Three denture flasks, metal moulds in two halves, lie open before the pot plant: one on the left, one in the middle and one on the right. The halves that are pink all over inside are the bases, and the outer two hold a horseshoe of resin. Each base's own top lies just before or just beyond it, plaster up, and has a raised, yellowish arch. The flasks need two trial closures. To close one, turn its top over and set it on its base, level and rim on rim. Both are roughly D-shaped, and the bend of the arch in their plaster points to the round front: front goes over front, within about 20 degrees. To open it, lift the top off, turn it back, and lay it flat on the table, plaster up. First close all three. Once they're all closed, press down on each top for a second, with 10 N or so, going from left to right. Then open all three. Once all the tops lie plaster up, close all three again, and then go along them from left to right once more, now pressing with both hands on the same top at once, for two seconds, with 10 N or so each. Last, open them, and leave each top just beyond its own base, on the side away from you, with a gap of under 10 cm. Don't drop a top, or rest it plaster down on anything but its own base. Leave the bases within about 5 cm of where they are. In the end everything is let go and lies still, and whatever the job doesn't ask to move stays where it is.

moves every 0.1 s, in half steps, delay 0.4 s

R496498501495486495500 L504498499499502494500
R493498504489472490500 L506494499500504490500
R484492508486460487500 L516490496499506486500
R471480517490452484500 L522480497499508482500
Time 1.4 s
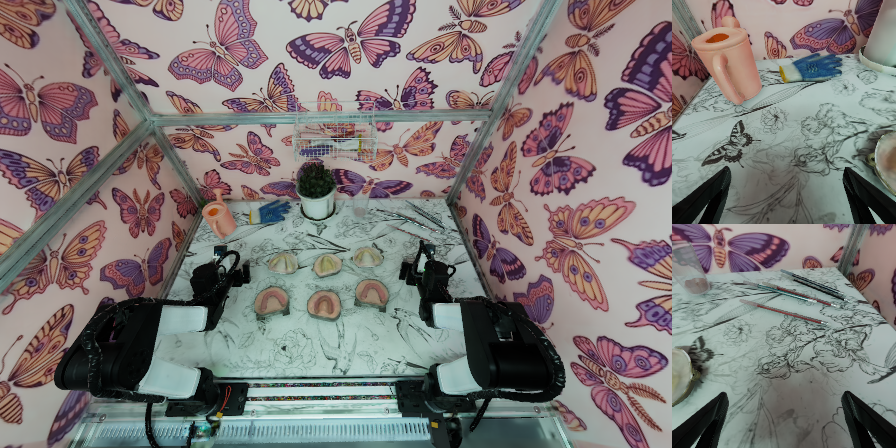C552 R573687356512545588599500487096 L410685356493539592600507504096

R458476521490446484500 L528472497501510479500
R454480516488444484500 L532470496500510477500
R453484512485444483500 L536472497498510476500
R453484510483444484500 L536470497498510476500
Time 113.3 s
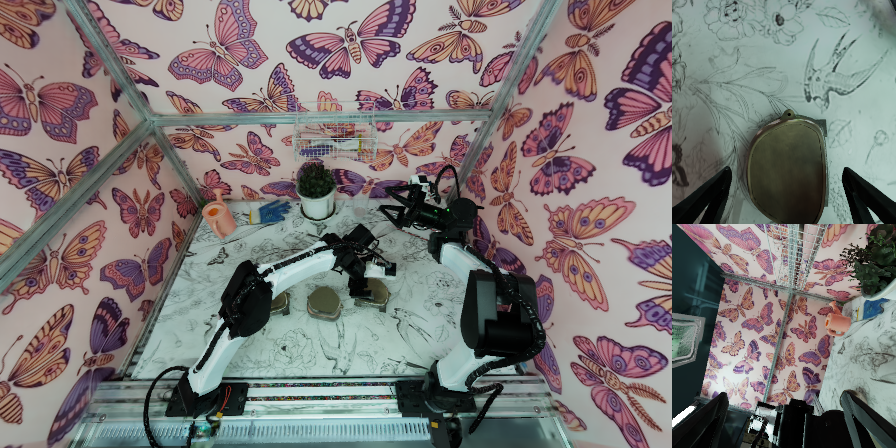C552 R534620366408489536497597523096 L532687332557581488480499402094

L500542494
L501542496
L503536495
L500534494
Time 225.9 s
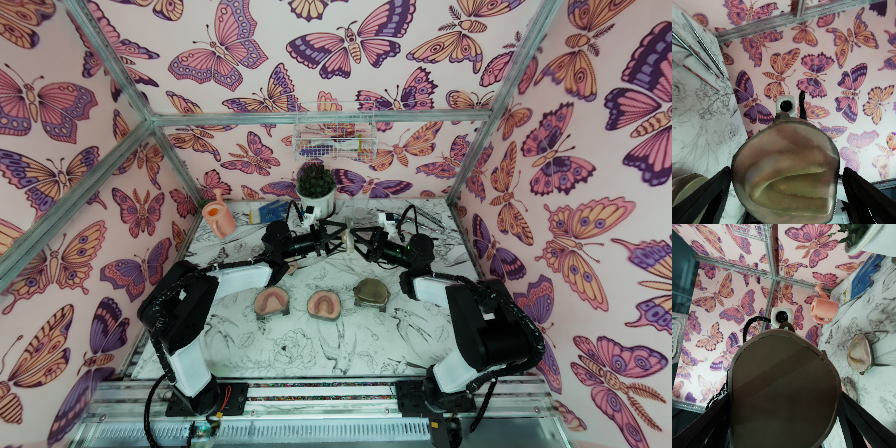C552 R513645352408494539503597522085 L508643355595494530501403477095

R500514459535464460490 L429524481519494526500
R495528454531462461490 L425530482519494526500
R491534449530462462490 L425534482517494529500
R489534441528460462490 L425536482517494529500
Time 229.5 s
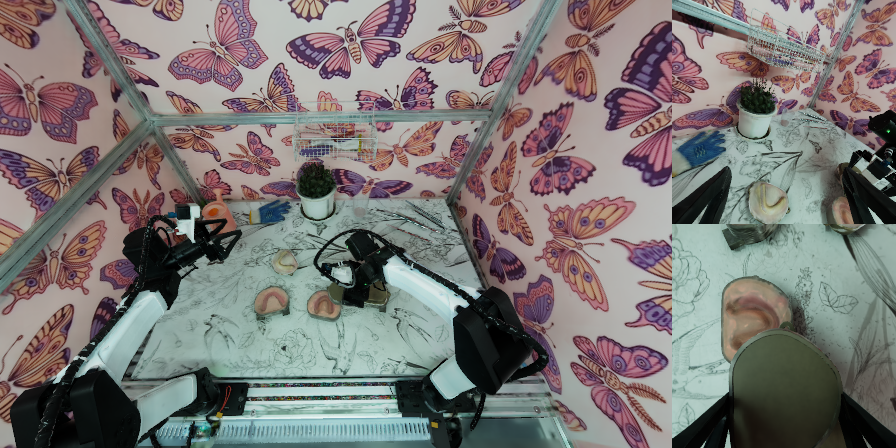C552 R508680326461592509518498598085 L430630351569505573571471435095

R493496489 L501514498496502499500
R494500491 L500506500
R494500493 L500504500
R495500497 L499502502
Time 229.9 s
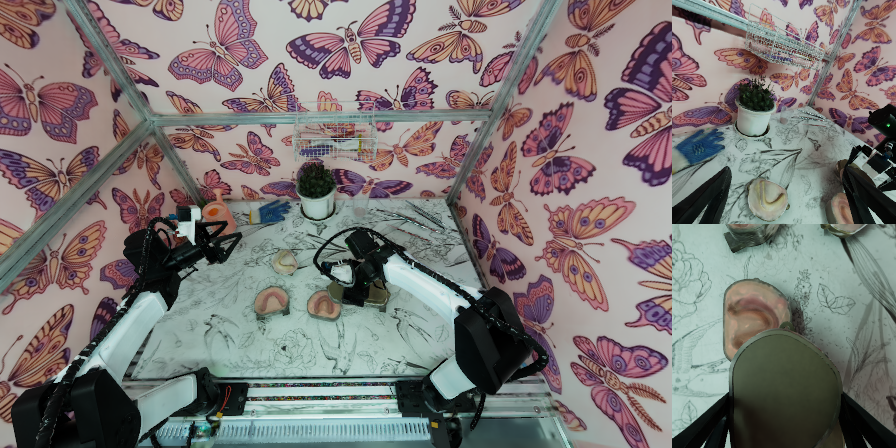C552 R508679327461592509518498598085 L430632350570506572570470435095

hold
hold
hold
hold
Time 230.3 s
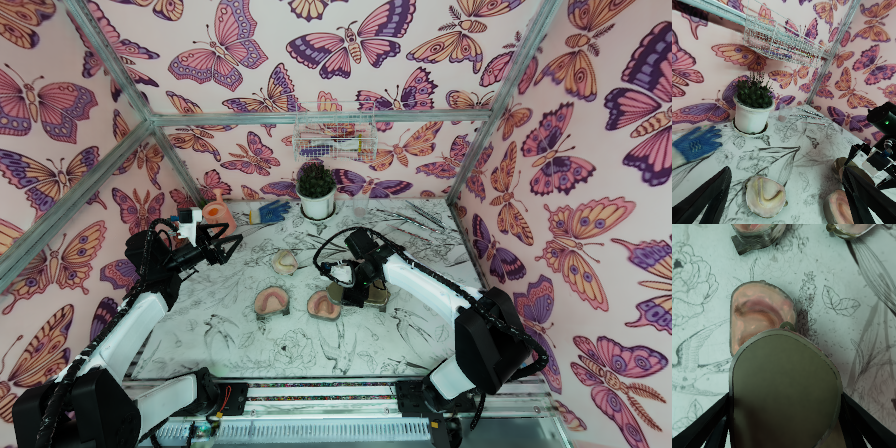C552 R508678325460591507517500599085 L430633350570506571569469434095

R474508496
R448514490
R432520490
R432524499
R457518511506508499490
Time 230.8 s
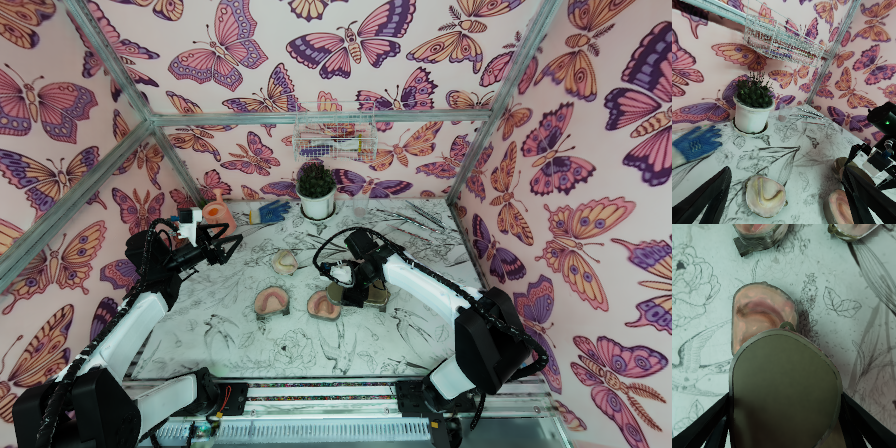C552 R507678325460591506517501599085 L430633350570507571569469435095

R469518516508508498490
R473518517508508498490
R480518517507508496490
R488522517505506497490
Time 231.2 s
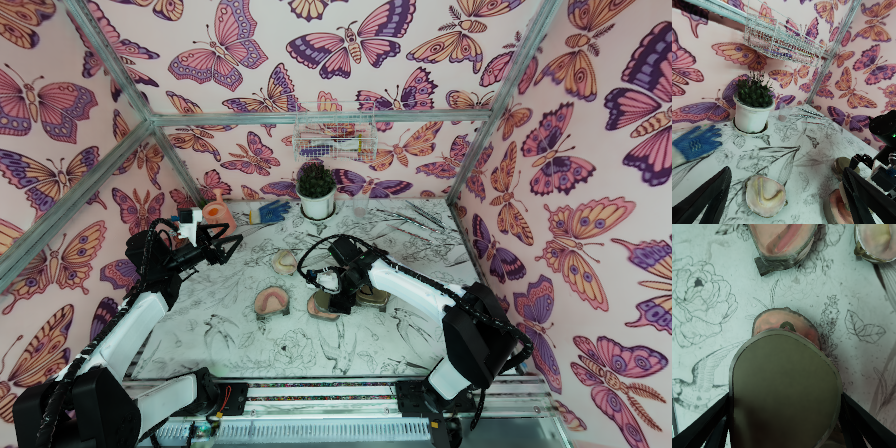C552 R496681320458591502513503599085 L430633350570507571569469435095

R497522519508506498490
R499524521508506498490
R502530518507506496490
R508536515505506495490
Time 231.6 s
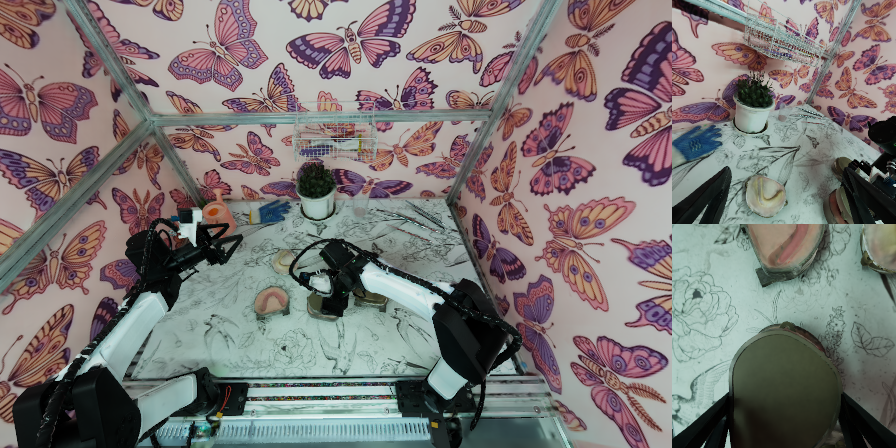C552 R493683320458591503513503599085 L430633350570507571569469435095

R511540510502506493490
R512542507502506493490
R512538507502504493490
R513534509502504493490
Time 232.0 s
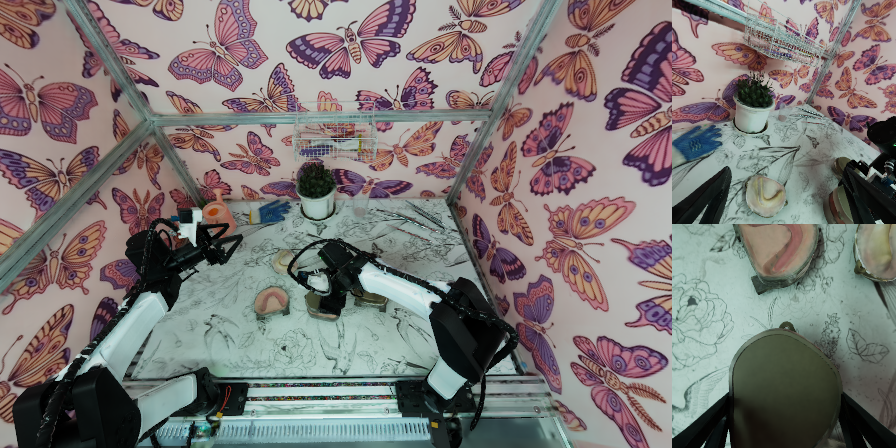C552 R491683321457590505514501599085 L430633350570507571569469435095

R511528510504504493490
R513524509504504493490
R512524507504504493490
R514524507502504493490
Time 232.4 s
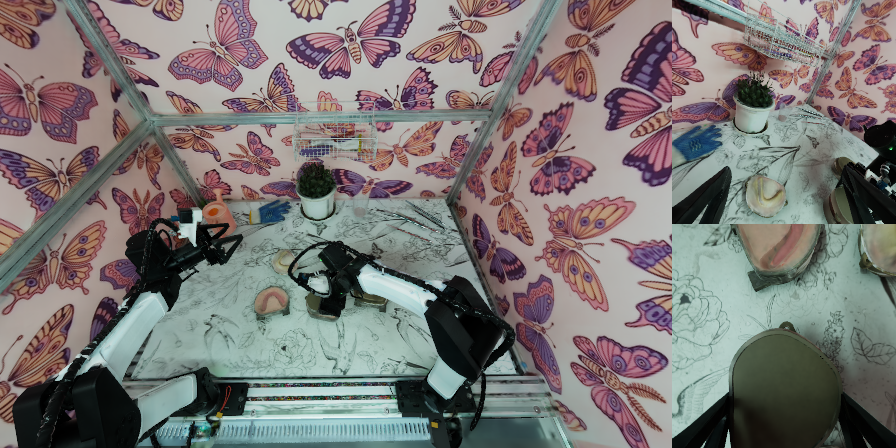C552 R491686321457590505514502599085 L430633350570507571569469435095

R514524507502504493490
R512520505502504493490
R509514504
R503504505
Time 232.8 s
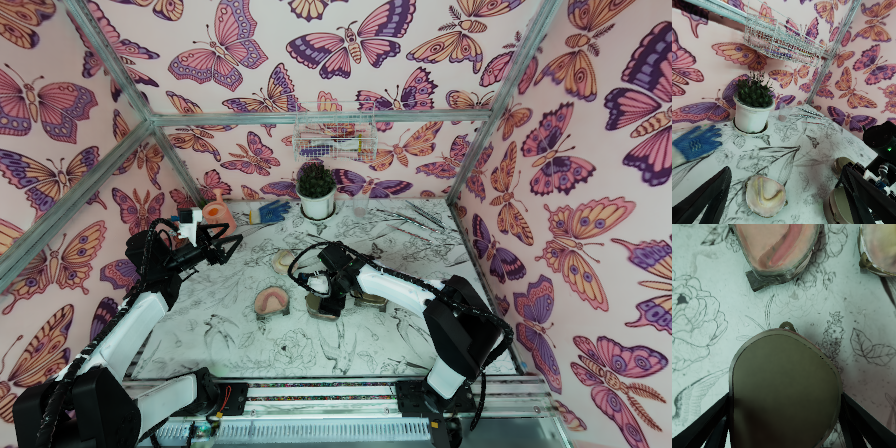C552 R491687322457590505515501599085 L430633350570507571569469435095

R503502503
hold
hold
hold
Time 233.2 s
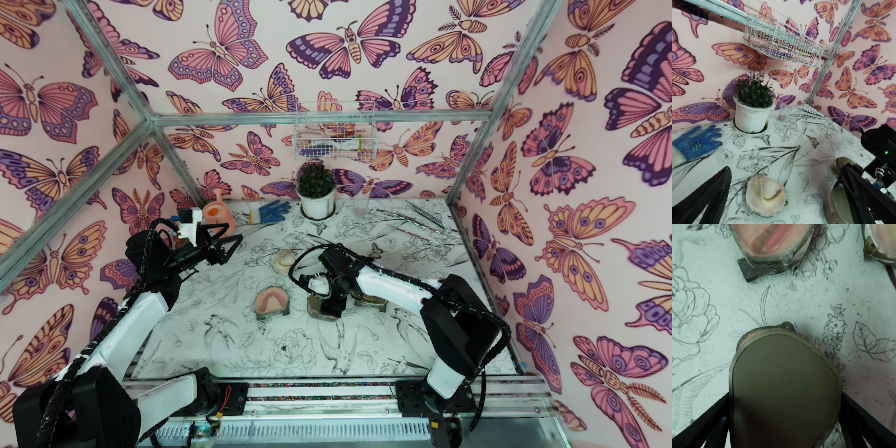C552 R492689322459591507516500599085 L430633350570507571569469435095

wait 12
R501500498498500500514
R501500498498500500511
R501496498498500500510
R500490498
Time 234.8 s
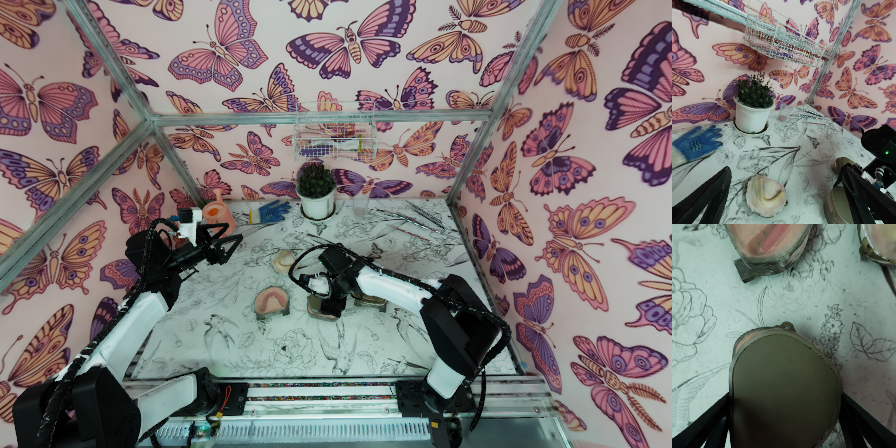C552 R492689322459591507516499599085 L430633350570507571569469435095

R500472498
R499452496
R484428510501512504500
R469406524506526509500
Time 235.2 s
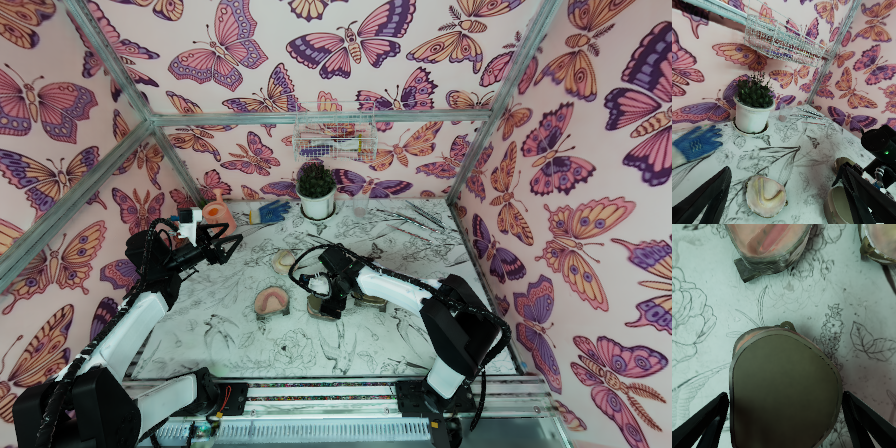C552 R492689322459591507516499599095 L430633350570507571569469435095

R453418543509538510500
R443440551506544509500
R452464545503538505500
R447490552501540504500
